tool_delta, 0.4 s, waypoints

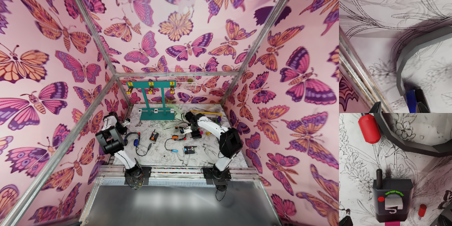R 194 781 404, 9 99 10, -18 -8 98, 85. L -441 791 409, -1 100 1, 92 1 -39, 35. Camera 872, -2 78 63, 100 2 0

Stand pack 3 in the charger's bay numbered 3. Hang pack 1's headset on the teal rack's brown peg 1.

R487499517509491503501 L498501501499499500501
